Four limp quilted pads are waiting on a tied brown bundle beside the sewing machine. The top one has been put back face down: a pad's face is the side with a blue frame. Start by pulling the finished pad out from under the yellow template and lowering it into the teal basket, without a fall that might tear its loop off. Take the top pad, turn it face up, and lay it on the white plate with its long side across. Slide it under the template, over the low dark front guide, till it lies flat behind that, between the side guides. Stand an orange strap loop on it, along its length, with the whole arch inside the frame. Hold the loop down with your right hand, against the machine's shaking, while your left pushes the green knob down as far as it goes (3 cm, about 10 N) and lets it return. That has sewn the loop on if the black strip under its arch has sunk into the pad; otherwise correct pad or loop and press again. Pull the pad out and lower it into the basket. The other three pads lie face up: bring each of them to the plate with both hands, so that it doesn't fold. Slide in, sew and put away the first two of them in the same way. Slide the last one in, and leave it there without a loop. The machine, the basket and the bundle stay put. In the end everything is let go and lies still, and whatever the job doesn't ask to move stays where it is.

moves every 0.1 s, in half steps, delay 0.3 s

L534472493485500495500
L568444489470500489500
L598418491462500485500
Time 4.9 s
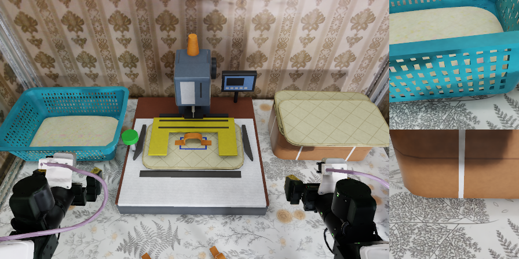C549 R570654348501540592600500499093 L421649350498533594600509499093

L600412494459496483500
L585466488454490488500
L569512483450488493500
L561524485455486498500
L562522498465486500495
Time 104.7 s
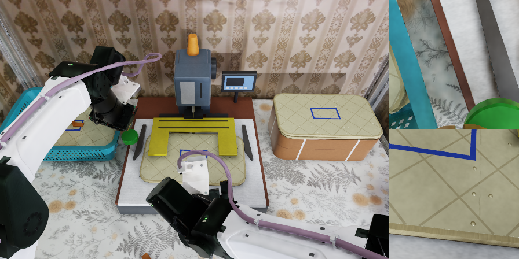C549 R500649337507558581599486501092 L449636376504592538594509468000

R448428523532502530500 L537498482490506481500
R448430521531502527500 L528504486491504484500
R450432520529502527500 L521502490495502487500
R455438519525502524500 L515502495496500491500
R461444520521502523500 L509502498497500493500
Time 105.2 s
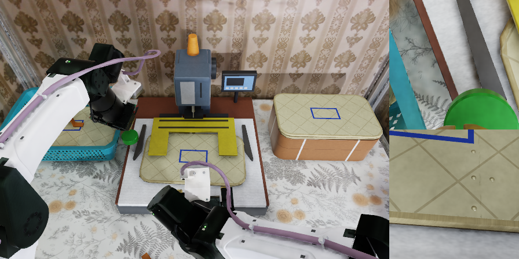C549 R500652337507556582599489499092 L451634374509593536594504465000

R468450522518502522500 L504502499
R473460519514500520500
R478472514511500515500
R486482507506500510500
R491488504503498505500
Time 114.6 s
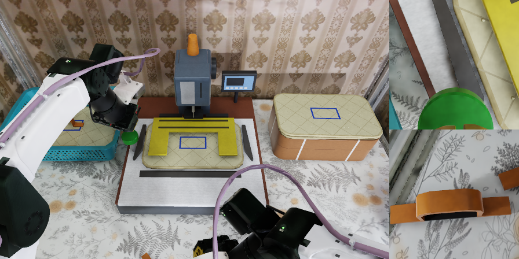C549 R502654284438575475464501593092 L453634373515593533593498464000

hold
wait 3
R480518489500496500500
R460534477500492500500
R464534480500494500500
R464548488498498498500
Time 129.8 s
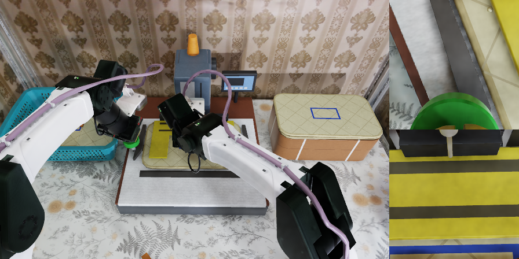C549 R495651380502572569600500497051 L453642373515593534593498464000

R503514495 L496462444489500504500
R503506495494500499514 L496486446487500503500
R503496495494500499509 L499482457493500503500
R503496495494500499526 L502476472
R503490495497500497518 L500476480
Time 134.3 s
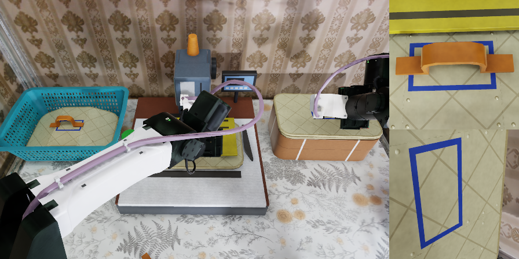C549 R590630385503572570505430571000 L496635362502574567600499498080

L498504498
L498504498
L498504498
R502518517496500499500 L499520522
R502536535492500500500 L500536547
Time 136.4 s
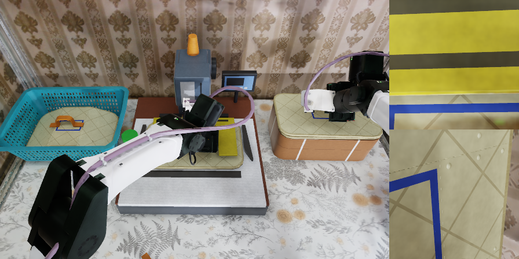C549 R590639398501574568504432573000 L495653378499576565600502499080

R500562490488500499500 L509494506501502494493
R500556490488500499500 L507498504501502496493
R501550488490500500500 L505498503501502496486
R501550488490500500500 L505498503500502498486
R501550488488500499500 L503498503500500498486
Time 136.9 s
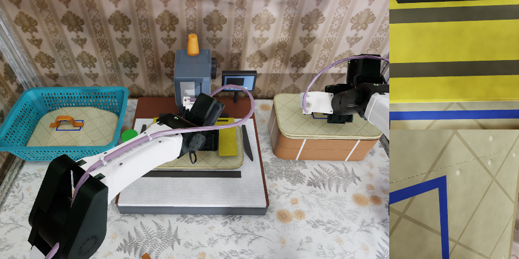C549 R590641399501574568504432573000 L495653379501575566600501498075

R503544488490500500500 L502498502500500500486
R502530492492502500500 L500500500500500500486
R502526490492502500500 L498502498500500500486
R503526488492502500500 L498502498500500500486
R503524488492502500500 L498502498500500500493
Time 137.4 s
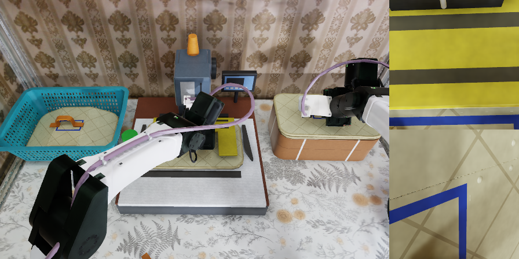C549 R590644399501574567504433574000 L496652379502575566600499498052

R503524488492502500500 L498502498500500500493
R501524486490502500500 L498502498500500500493
R501524486490500500500
R501524486489500502500
R501522488491500502500
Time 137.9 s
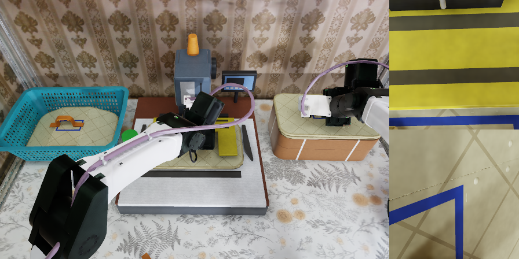C549 R590644400501574568504432573000 L496652380502575566600499498051

R500520490492500500500 L498502498
R500520490492500500500 L498504498
R500520490492500500500 L498504498
R500520490492500500500 L498502498
R500520490491500502500 L498504498
R500520490491500502500 L498504498
R500520490492500500500 L498504498
R500518490492500500500 L498504498
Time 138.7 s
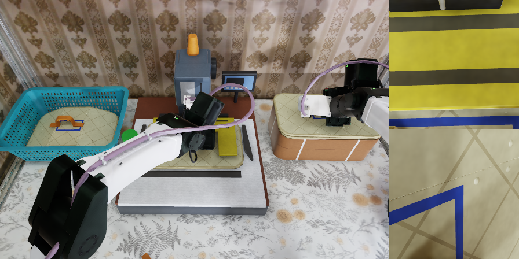C549 R590644400501574568504432574000 L496652380503575567600499498051

R500520490492500500500
R500520490491500502500
R500520490491500502500
R500518480492500500500 L498494489
R500518471492502500500 L499484479
R501518461492502500500 L497484450
R498516452489500502500 L497482421
R499516451489500502500 L494482398
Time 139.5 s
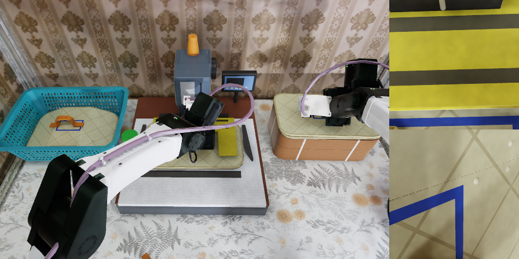C549 R590644400501573568504432573000 L496652380503574567600498498051

R498516444487500501500 L502480392
R499516440485500503500 L505482388
R501514441485502503500 L504480392
R502496447485502501500 L501478394
R503476451485502501500 L499478395
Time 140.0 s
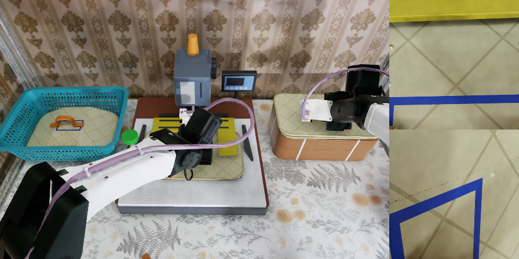C549 R590644396502572570503430571000 L494652366503575566600499497051

R504458448487500501500 L490468406
R501442441491500502500 L480456416
R502424429498500502500 L459432435506494501490
R501408422508500500500 L442410450510494500490
R500390420516500500500 L422382472515494499490
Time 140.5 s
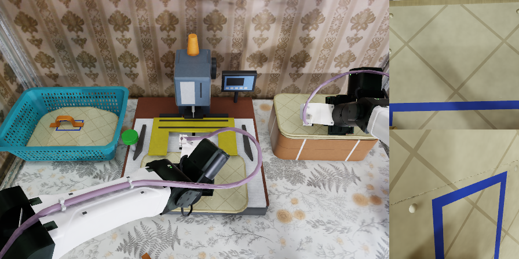C549 R589644391501574567504433574000 L495652346504576565600499495051

R502372429527500500500 L409368486516494500490
R506372464531500499500 L397370501514496501490
R511374498535500498500 L386382513511496505490
R511376525539500499500 L384408525506500508490
R510380527539500499500 L390426533505504507490
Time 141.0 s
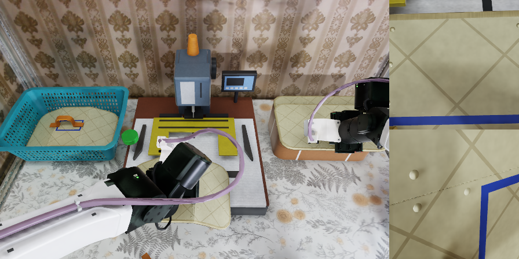C549 R587644373501581558504442581000 L484637338505573569600496497051

R510380527539500499500 L394444550503508507490
R510380527539500499500 L400450564503510503490
R508384528537500498500 L405452577504512501490
R504398528533498497500 L412448589509514498490
R500422529527498498500 L421444603511516496490
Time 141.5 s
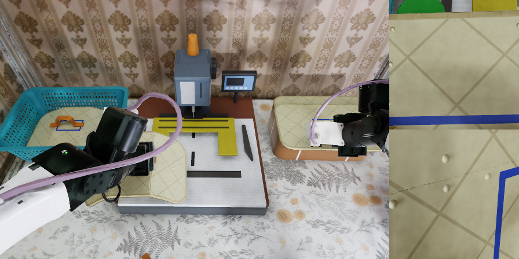C549 R588642371501581558505442581000 L459626347498571570600499503051

R500446527521498499500 L424448610513516497490
R502468519513500499500 L424446612513516497490
R502486509506500499500 L421442613515516497490
R501494504 L417440615517514498490
L414444610515514497490
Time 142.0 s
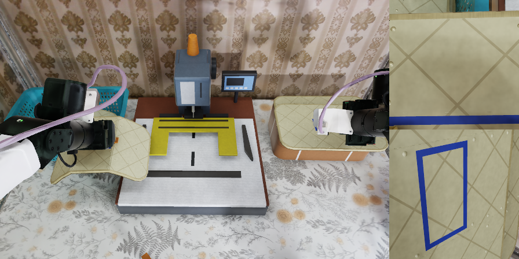C549 R588630374501572569504431572000 L435626362497574567600500504051

L412450607513514499490
L414456602509514498490
L423470589506514499490
L431482579502512498490
L454506557497512497490
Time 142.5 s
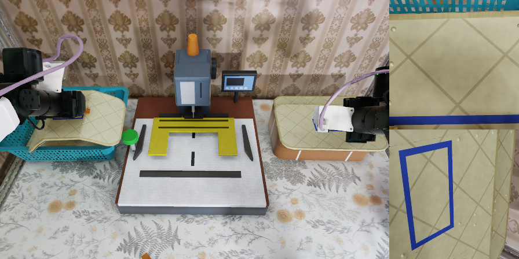C549 R589629375501571570504430571000 L413623384498571571600499504051

L471524545494512499490
L495546523490510498490
L508554512490510498490
L511550507494508499490
L511548505497506497490
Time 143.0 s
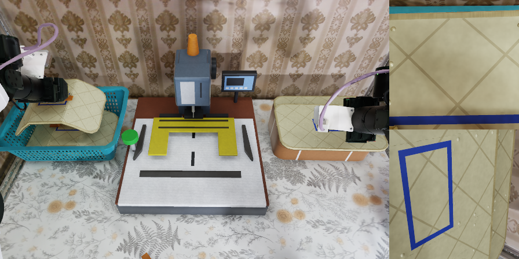C549 R589628375501571571504430571000 L398628398499572569600499502051

L509546504
L508536508506506499490
L508528512510506500490
L505516513512504501490
L507506504507504497490
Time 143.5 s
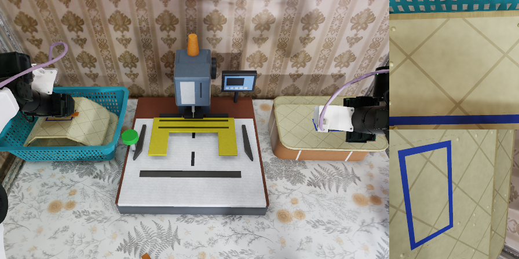C549 R589628375501571571504429571000 L398642396501578562600498500051

L509506496
L510504490497504495490
L511504488495504497490
L511504488495504497490
L511502486493504496490
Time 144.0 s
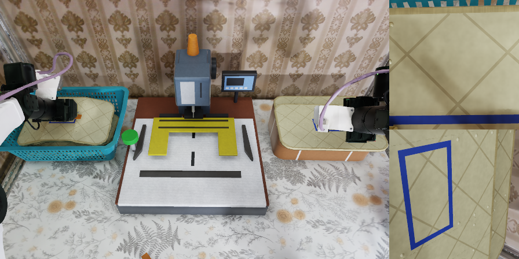C549 R589628375501571571504429571000 L398646399500574568600500500051

L511504486493502496490
L509504486493502496490
L509502488495502497490
L507502489495502497490
L506502493
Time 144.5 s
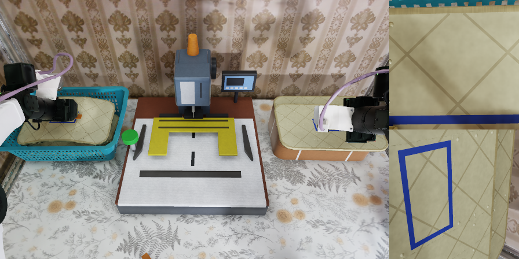C549 R589628375501571571504429571000 L398646399501573568600500499051

L505502495
L505502497
L504504499
L502502500
hold
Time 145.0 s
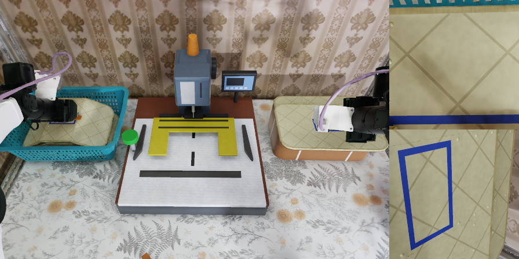C549 R589628375501571571504429571000 L398645398502574567600499499051

hold
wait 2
R523506479518500500514 L500502502500500500514
R545512457537500498514 L500502502500500500507
R561518440552500497524 L499500504502500500524
R560504450564496496515 L495490515509498504517
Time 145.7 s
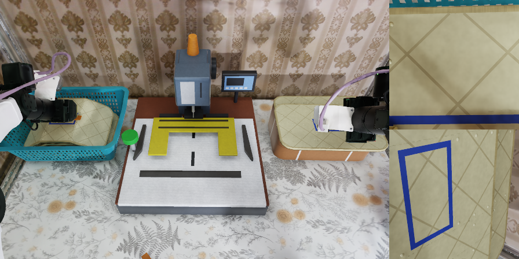C549 R589628374501570571504429570002 L398646397502575566600498498052

R552490469575492496522 L493462511511498505511
R545482473577490495514 L493434505511498505500
R536484477576488492519 L498410483517496506500
R529482482574488492513 L505386460521498505500
R516494491568488491516 L517368426534498506500
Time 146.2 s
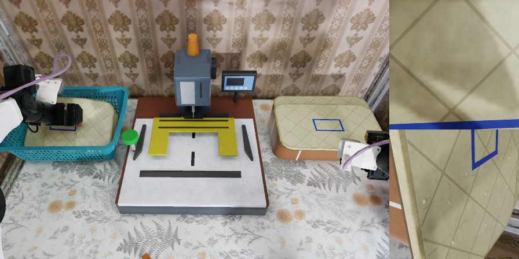C549 R603638360505552585508415552037 L400648395505578562600496498077

R510520494557488494510 L522360411544498506500
R499536494550490497514 L517386444542498505500
R497536493548492496510 L503408495538498504500
R492510506540492497505 L493432529530496503500
R488482518531494497500 L494458525520496502500
